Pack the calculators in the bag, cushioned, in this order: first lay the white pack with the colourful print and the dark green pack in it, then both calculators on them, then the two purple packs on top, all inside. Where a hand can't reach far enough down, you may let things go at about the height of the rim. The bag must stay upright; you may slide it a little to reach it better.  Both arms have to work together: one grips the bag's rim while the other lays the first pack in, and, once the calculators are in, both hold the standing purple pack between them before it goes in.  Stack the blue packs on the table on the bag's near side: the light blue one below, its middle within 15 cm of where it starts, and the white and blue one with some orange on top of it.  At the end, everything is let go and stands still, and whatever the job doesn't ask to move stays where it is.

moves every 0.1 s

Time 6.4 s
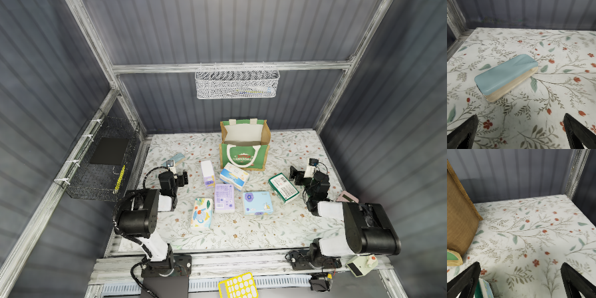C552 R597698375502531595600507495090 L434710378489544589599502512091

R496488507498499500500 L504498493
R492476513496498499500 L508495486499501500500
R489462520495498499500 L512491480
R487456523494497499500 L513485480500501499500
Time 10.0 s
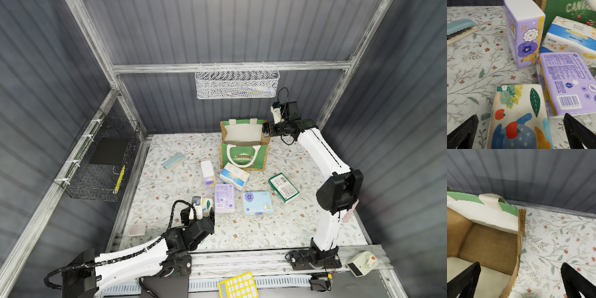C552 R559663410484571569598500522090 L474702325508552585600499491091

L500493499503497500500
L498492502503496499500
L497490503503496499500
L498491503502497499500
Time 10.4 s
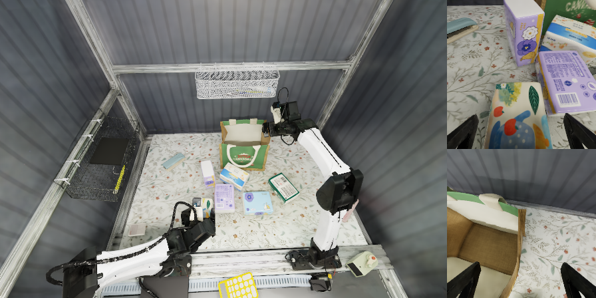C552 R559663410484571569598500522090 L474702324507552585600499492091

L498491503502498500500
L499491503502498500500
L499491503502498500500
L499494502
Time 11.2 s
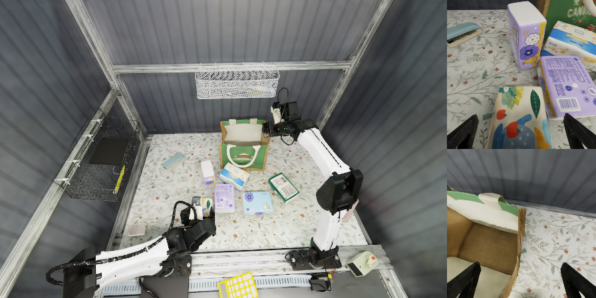C552 R559663410484571569598500522090 L474700325505550586600499494091

hold
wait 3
R499502504501499500491 L499507501
R498505508501499500491 L498514501499501501500
R496510514501499500480 L499522500
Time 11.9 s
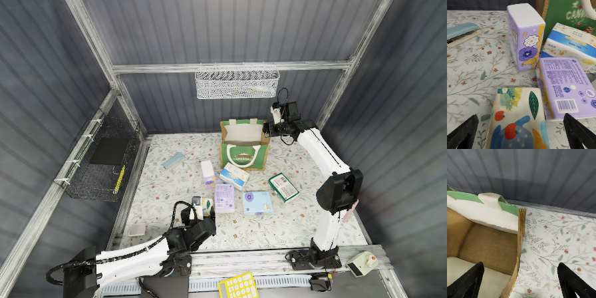C552 R559663411484571569598500522079 L474700325506550587600498495091

R494515519500499500484 L498530499
R493518522500499500477 L499531499
R493513521501499500484 L500526499
R494505518503499501491 L502520500
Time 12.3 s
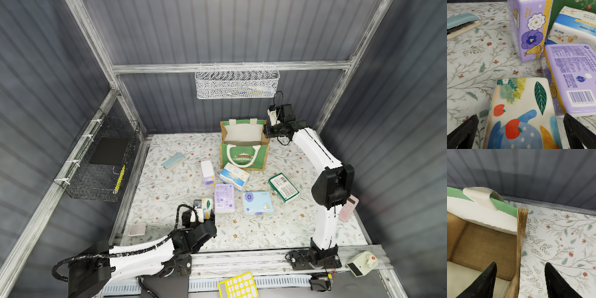C552 R558671415485573566598500522052 L473708325504551586600501495091

R495496514504499501500 L502513500
R495494513504499501485 L501512500
R494496514504499501485 L500512499
R494499514503499501492 L499516498
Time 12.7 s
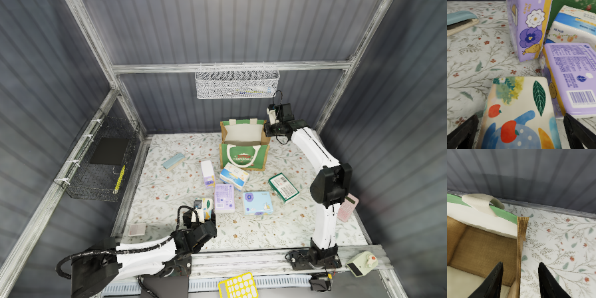C552 R557671418485572568598500522038 L474710326505550587600499495091

R494503513 L499517497
R494503513 L498516497
R495500512 L498514497
R495497510 L499510498
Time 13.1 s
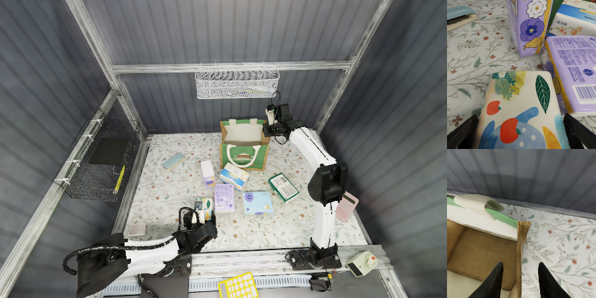C552 R557674420485572567598500522038 L474713326504550586600500495091

R496495508503499501500 L499509498
R496495506 L498508497
R496495506 L497508497
R497496505 L497509497
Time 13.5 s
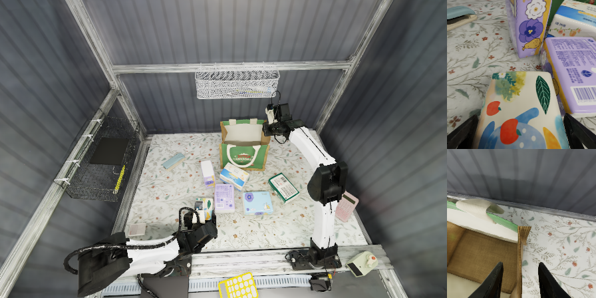C552 R556673421484571569598500522038 L475713326505550586600499495091

R497498504 L497509497
R498500502 L497507497
L498505498
L499502499
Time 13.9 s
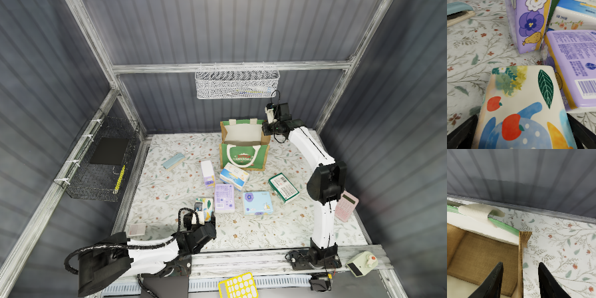C552 R556673422484570569598500522038 L474715325506551586600500493091

hold
hold
hold
R501500499499500500468 L500500500500499500460
